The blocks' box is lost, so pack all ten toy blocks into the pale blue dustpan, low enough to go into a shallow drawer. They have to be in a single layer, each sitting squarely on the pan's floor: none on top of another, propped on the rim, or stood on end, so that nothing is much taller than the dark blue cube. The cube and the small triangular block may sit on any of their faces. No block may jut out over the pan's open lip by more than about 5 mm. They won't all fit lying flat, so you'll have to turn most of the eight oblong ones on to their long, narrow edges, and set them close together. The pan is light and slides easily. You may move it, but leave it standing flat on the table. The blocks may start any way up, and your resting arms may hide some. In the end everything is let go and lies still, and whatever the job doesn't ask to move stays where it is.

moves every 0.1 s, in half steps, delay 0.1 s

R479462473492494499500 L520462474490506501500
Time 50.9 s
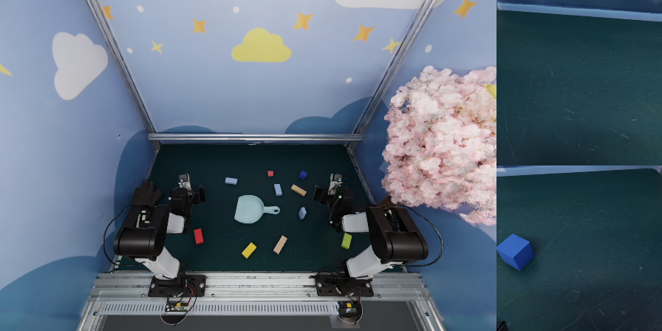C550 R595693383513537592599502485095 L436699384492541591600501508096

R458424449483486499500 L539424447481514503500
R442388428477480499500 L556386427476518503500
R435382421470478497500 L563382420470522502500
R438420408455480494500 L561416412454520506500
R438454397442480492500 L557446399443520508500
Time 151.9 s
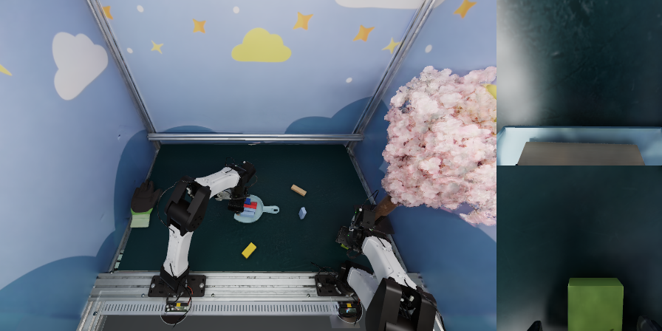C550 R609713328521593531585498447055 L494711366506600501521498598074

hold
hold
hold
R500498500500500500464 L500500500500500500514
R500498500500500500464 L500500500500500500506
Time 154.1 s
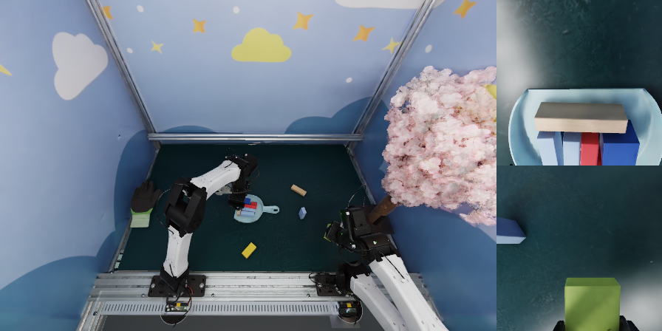C550 R580691328494585553582534455028 L495698363505600498526500597080

R403476527534548550490 L548400431494558484500
R406472535538550552490 L550400427494560481500
R404470542541552552490 L547406426493562483500
R401470548542552554490 L546414422493564483500
R396468549546550555490 L546420422491564481500
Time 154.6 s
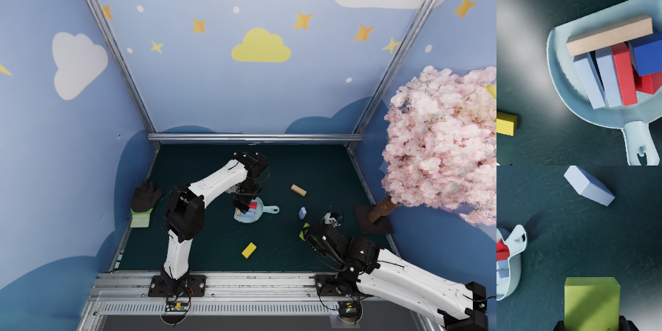C550 R559690328480574564567558454028 L505687352510599491555502584080

R394462549550546560490 L546428422491564481500
R389458547551542564490 L537438433493556483500
R388452546553540566490 L529448445494548487500
R384450544552536568490 L515462465496530490500
R383450540551534567490 L505472482498518491500
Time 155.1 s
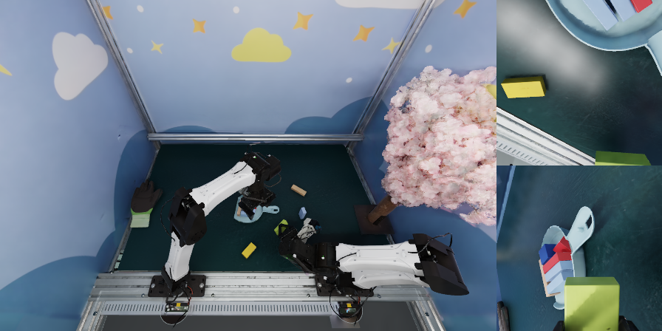C550 R534693332477550583541582461028 L514678339513598482580500560080

R399440533547530565490 L499482490498510494500
R415434527542526559490 L499484493499508496500
R451434520531520547490 L499484496499506496500
R481444514521516532490 L499484496
R499460508513512518490 L501484499
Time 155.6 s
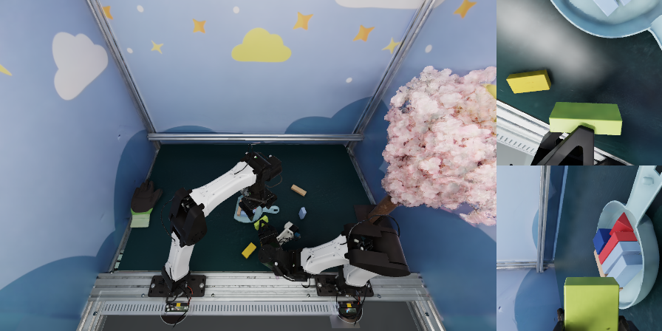C550 R519690336476527593514596476028 L514677338513597480583500556080

R505474506508510509490 L501486499
R505482503507508505490 L501488501
R507486502507506502490 L500492500
R506490500506504500490 L500494500
R503496500 L500496500
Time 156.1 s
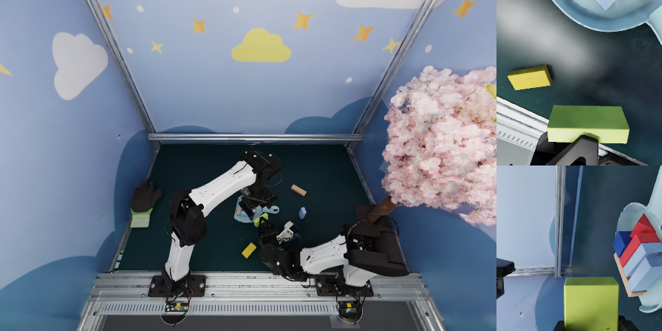C550 R519686336478522595508597479028 L515676337514597480583499555080

hold
R501504499
R501506499
R501506499
R500506500
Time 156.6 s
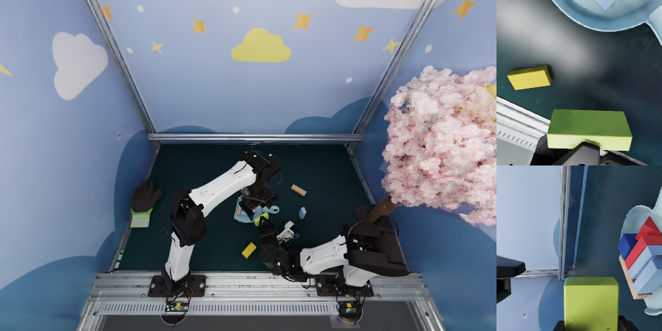C550 R519686336479521595508598480028 L515676337514597480583499555080

R500506500
R500506500
R500504500
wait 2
L508516501503498500500
L514530501504498502500
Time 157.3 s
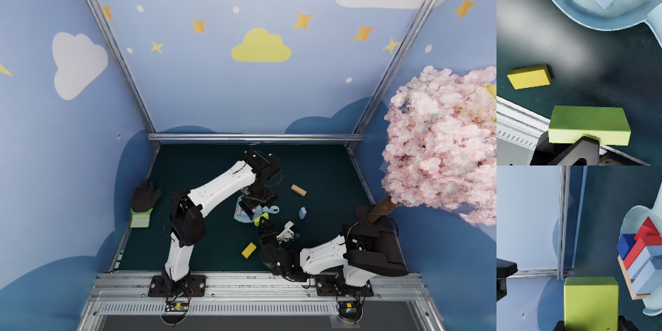C550 R519686336479522595509598480028 L515675338515597481583498555080

L513540499
L513542497
L511536498
L508530501
L508518503
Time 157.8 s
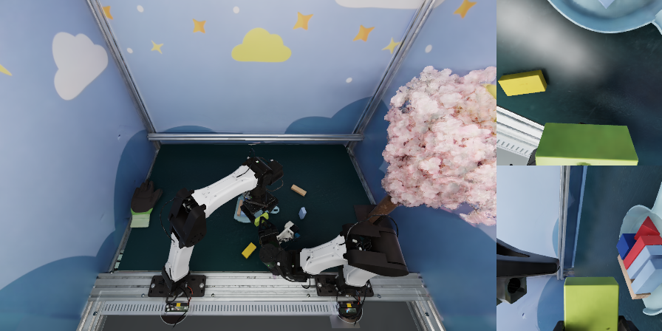C550 R519686336478522595509598480028 L516682336515597480583499555080

L504514502
L504508502
L500508500
L500506500
L499506499
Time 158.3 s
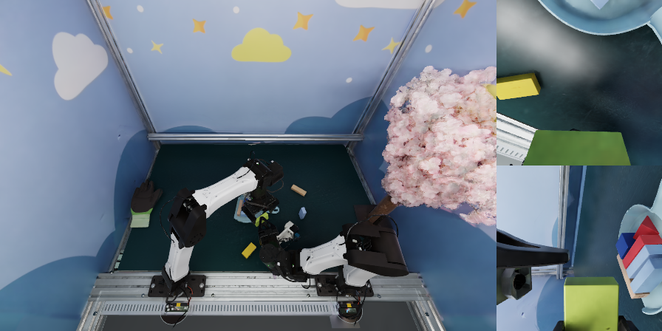C550 R519686336478522595509597480028 L517683337516597481583497556080

L499506499
L499506499
L499506499
L499504499
hold
hold
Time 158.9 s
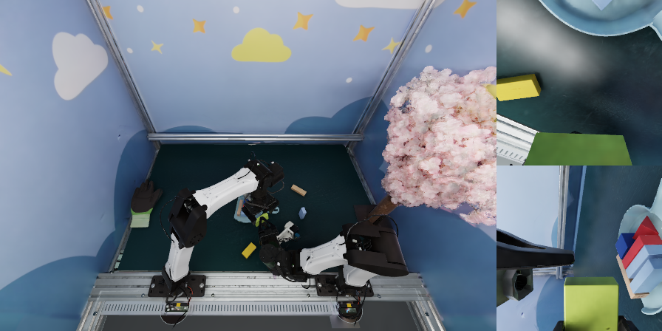C550 R519686336478522595509597480028 L517684337515597482583498556080

hold
hold
L500500500500500500471
L500500500500500500471
L500500500500500500484
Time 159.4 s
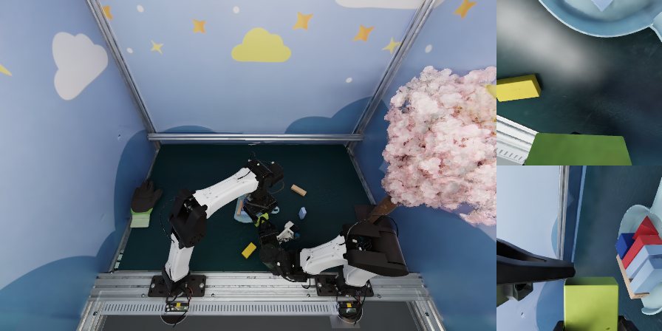C550 R519686336478522595509597480028 L517684337515597482583498556062

L501500501501500499492
L501500501501500499492
L501500501501500499492
R500500500499500501517
R500500500499500501517
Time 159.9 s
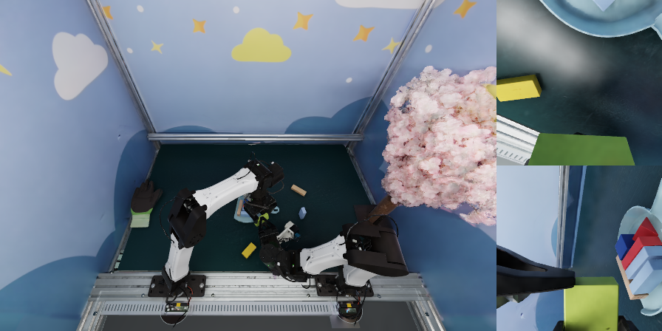C550 R519686336479522595510597480032 L517684337515597482583498556059

R500498500499500501513
hold
R499496499
R500494500
R508490488 L496500501
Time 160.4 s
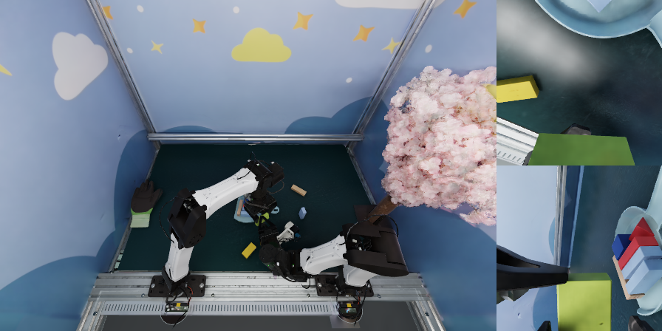C550 R519687336479523595510597479044 L517684337515597483583497556059

R516488475 L493502504
R527486461 L488502511
R540490454 L485504516
R549486486500492484506 L483502517501510501490
R553482520499482472506 L478502520503518503490
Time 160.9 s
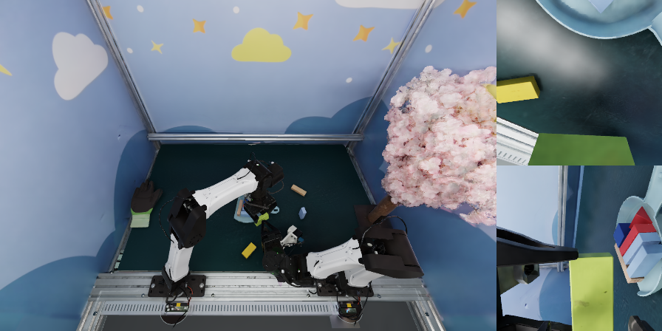C550 R522684329474524594509597478047 L517684337515597483583497556059

R558474553496460453500 L470504524507530505490
R550472565493440437500 L463504525510540505490
R540482563489422424500 L460506527512546505490
R528502553485408414500 L457506527512550505490
R514522543480398408500 L457508527512552505490
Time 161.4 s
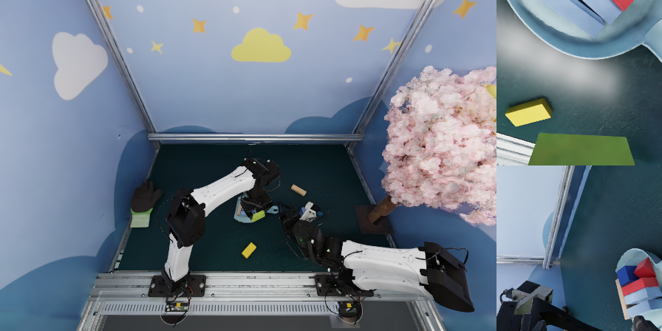C550 R539673348465535587537590478050 L511685340510598485593496537059

R509524535477392411500 L459508529512554505490
R510530529475388418500 L460512530514554504490
R514534528475388423500 L463514533514554504490
R521540530476390428500 L465516533515554502490
R531540532477392432500 L467518535515554502490
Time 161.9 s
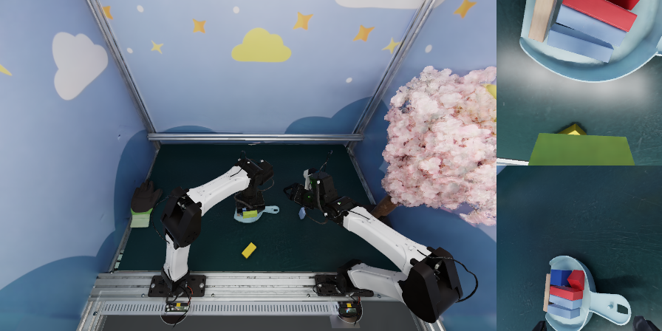C550 R547674365456567560581559493050 L505687343504599489599497510059

R539546535479396434500 L473520532514546501490
R547554538480400435500 L477520531514540501490
R554566540479404434500 L487520528510528499490
R561572542479406431500 L491520524507520499490
R569582548477410429500 L497520521506512498490
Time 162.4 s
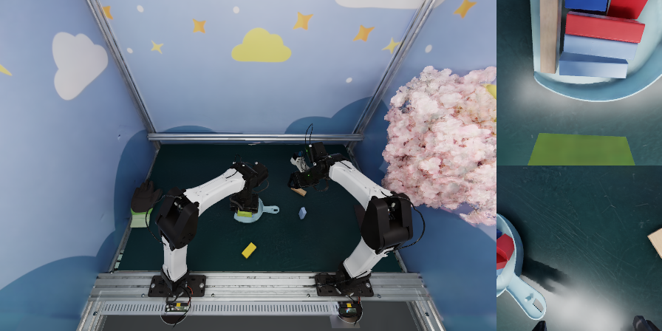C550 R553684382468592523589521540050 L500692345501600494599499486059

R578588552479412428500 L497520518504506499490
R573580540480424438500 L498518515
R565568528482436446500 L499514517
R548540506485458465500 L498512515
R530518498490474480500 L498508513
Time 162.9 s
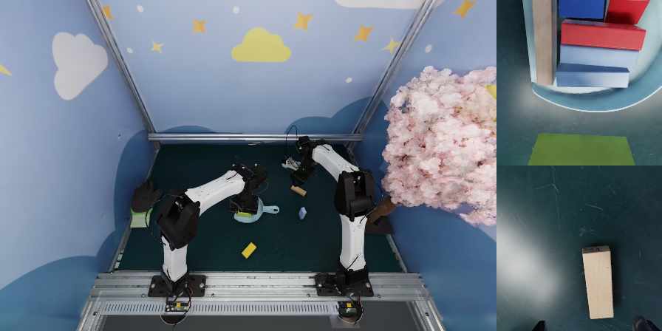C550 R561698393496600508568497573050 L500695346501600495599498484059

R517508493492486488500 L495506512
R512506495493492493500 L496506511
R507508496495496497500 L496506511
R504510496495496497500 L496506511
R504512496493498498500 L495506510
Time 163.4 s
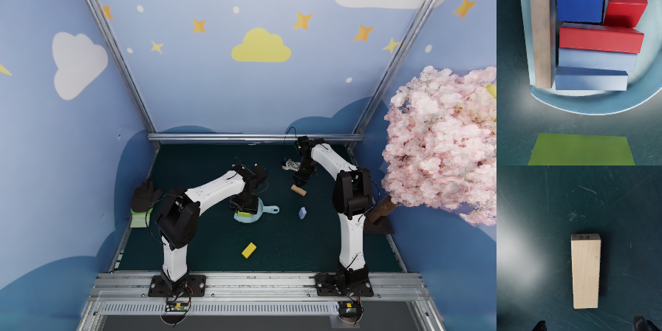C550 R562698392500600507564495577050 L500695346501600496599498483059

R503510497 L497506505
R501506499 L498506504
L500506500
L500504500
L500504500
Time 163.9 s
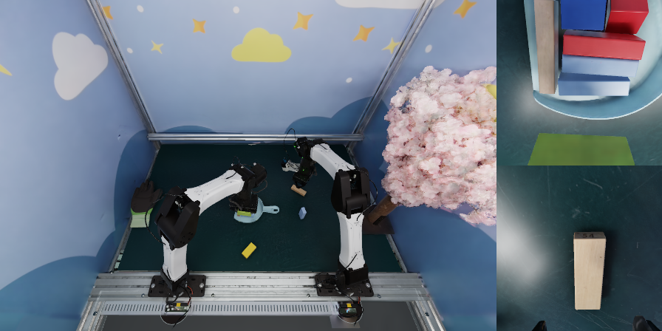C550 R563700392501600504563497578050 L499695347502600497599498483059

L500504500
L500504500
L500504500
hold
hold
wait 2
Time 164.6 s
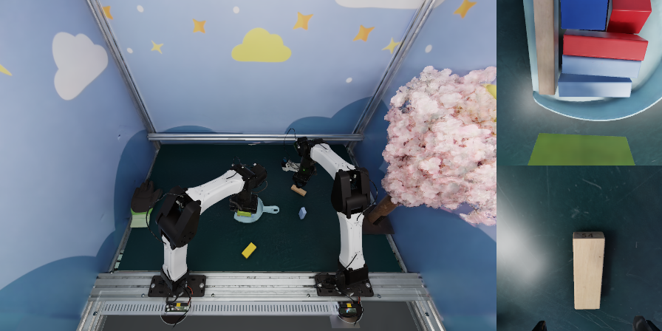C550 R563700392501600504563496578050 L499695347501600496599498483059

hold
R500522500 L501514499501496499490
R503544500 L503530500504494499490
R503560500 L501542499504494499490
R501570499 L503542500504494499490
R500562503 L508536506504496496490
R498556504 L509534508504498496490
R498544504 L508534509
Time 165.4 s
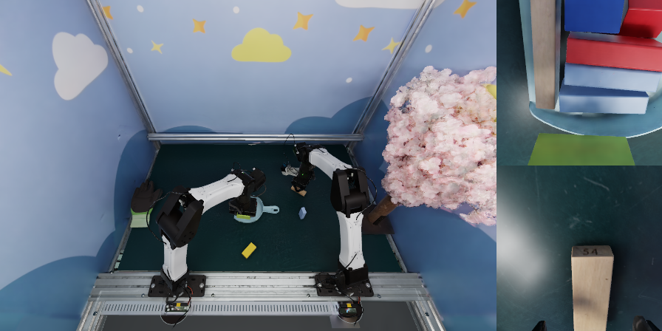C550 R563709392501600503563497577050 L499703347501600497599498485059

R497536503 L506532510
R500528500 L506530510
R500522497 L505528512
R500518494 L504526507
R501518492 L502522506
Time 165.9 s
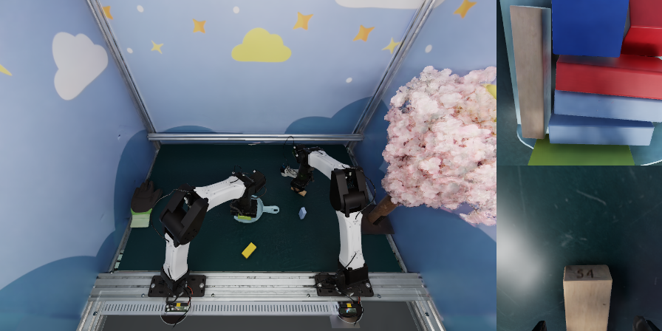C550 R563712393500600505563496577050 L499708349502600497599498485059

R501518492 L501518501
R501514492 L500514500
R500508497 L499512499
L500508500
L500508500
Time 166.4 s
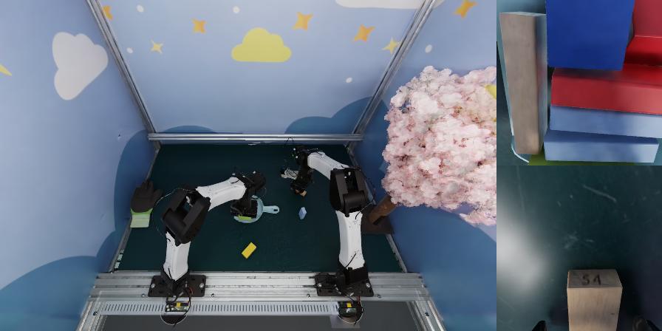C550 R563714392501600504563496577050 L500709349502600498599498485059

L499508499
L499506499
L499506499
hold
hold
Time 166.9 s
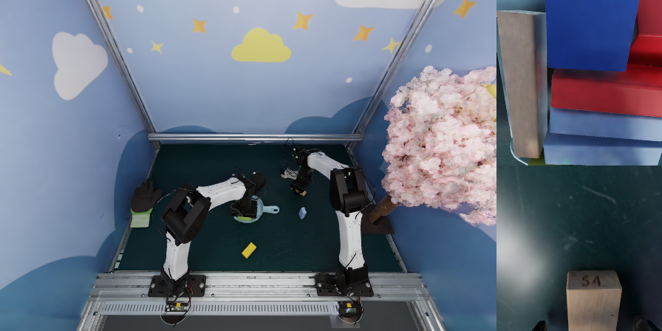C550 R563714392501600504563496577050 L500710349502600498599498485059

hold
hold
hold
R499500499501500501464 L499500499500498500514
R499500499501500501464 L499500499500498500506
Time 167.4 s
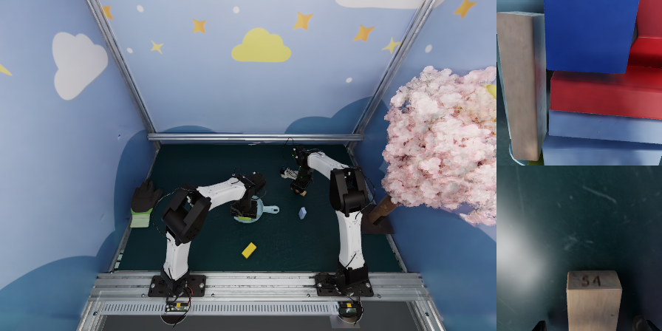C550 R563714392501600504563496578034 L500710349502600498599498485061

R499498501501500501481
R499496501501500501491
R499496501501500501491
R499496501501500501491
R499496501
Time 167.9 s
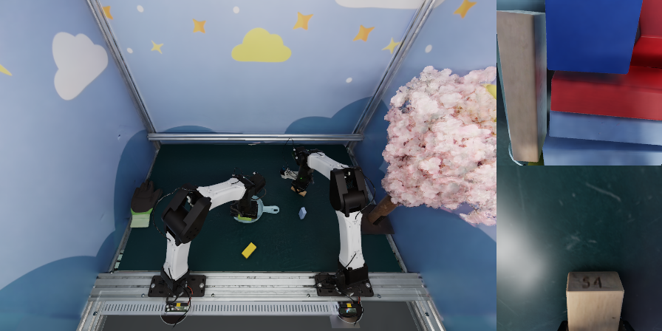C550 R563715392500600504563497578024 L499711349502600498599498486065

R499474501 L500492500
R499452501 L500486497
R499418501 L499476496
R498386504 L499466496
R510388478513492499490 L500446497
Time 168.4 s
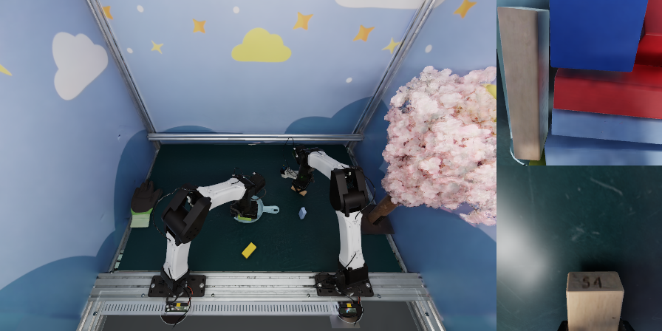C550 R563709392500600503563498578024 L499711348501600497599499486065

R521402442518486500490 L506426500
R535408394530474498490 L508408503504502496500
R540408385544464498490 L505400503504502496500
R530408388561456500490 L507412493499494496528
R518408399571450499490 L508426485493486495528
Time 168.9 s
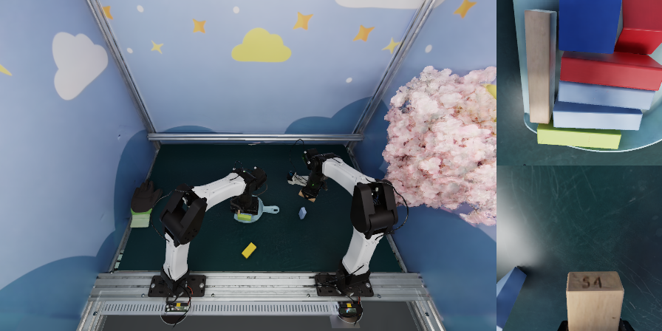C550 R569695367497599515551489586024 L500700350501600497599498487077

R491416409578442498490 L513432475483474493515
R472422410580438496490 L520432469476464491500
R432436424581434495490 L526434466472458490500
R409444433581436498490 L528446462465454491500
R382460457578442498490 L524456458461454492500
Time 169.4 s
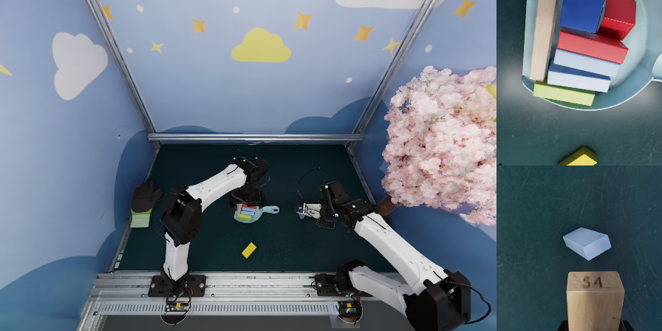C550 R561684339480583552512449585024 L504688348507599490600493507092

R370468476576452502490 L524460458459452493500
R357470501575462506490 L524458458461452492500
R350468518573472513490 L528458459461452492500
R342462538568478520490 L528460459461452492500
R333456546567480524490 L529462461461452492500
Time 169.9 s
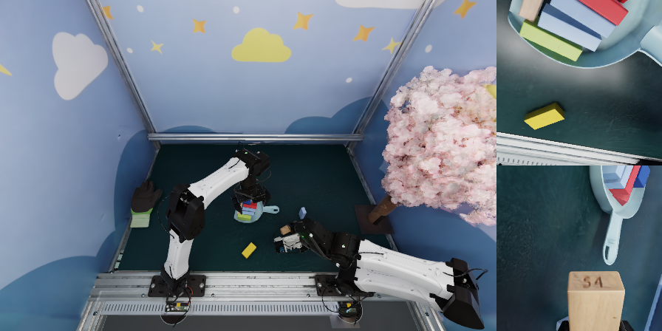C550 R534691328458565564475424560023 L509681344517595475593493536092

R350446547558484529490 L525468465465458494500
R369436541552486532490 L522470470469464492500
R412420533539494535490 L517478477478476493500
R444422528529500533490 L512484484485486495500
R468430521521504527490 L508486488489492496500
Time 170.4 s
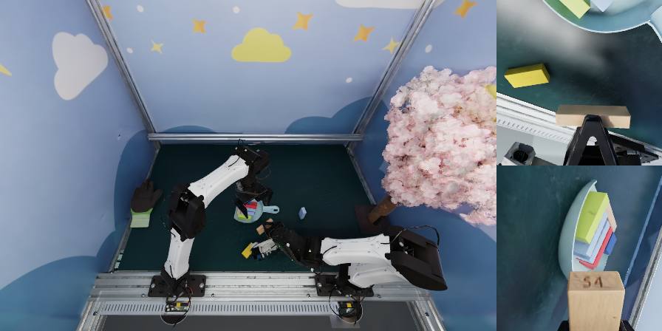C550 R516694331449551569470414541024 L512678341525591467584497554092

R478442517516506521490 L506488489492496497500
R485454513512506516490 L505488490492498497500
R485460510509506516490 L505488490493498498500
R487464509508504515490 L505490493495500497500
R490472506505504512490 L502494496
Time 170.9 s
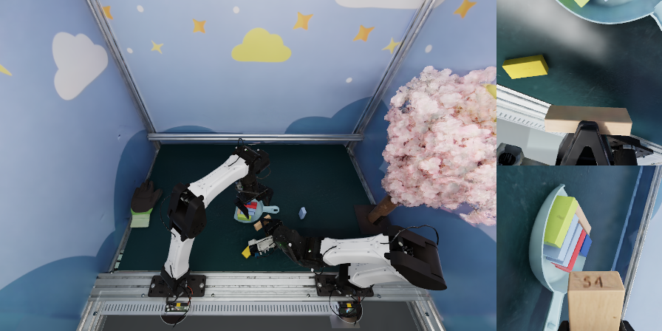C550 R513689333447543572476410536024 L513677340527590465583497556092

R491478505504502507490 L500500497
R494486502 L499500499
R496492501
hold
hold
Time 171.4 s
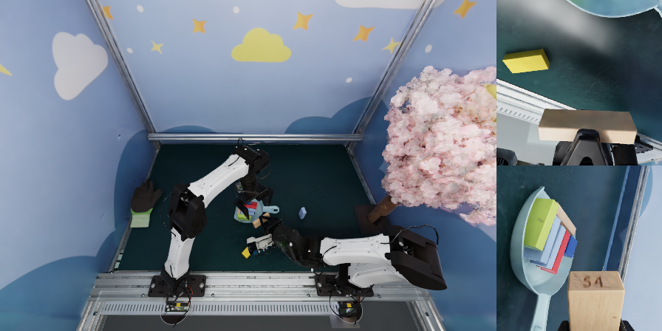C550 R512686334446539574480408534024 L513676340527589463583498556092

hold
L510516496
L517530493497502500500
L521542487
L521548484
L519544483
L519534486
L516524491
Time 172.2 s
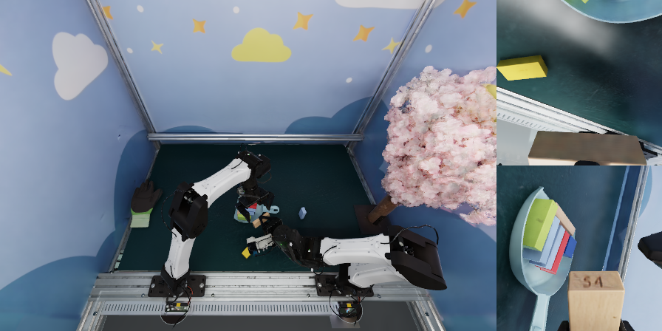C550 R512686334446539574480408534024 L515683338526588461583499556092

L513516494
L512510492
L509506492
L508506491
L506504489
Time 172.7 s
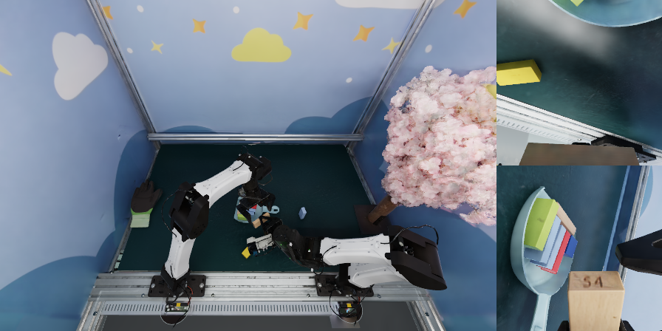C550 R512686334446540574480408534024 L516685338527589462583498556092

L506504489
L505502490
L503500495
hold
hold
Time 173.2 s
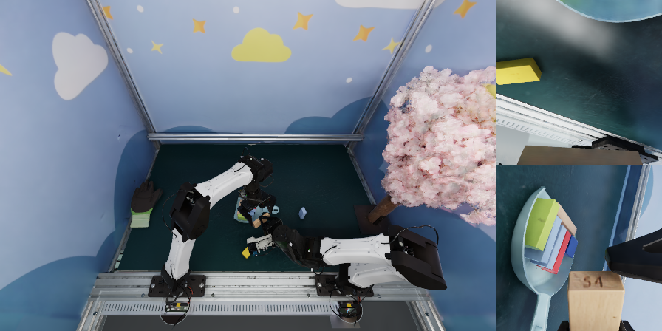C550 R512686334446540574480408535024 L516686337527588462583499556092

L500494500
L500494500
L500494500
L500494500
L500494500
L500494500
L500494500
L500494500
L500496500
L500496500
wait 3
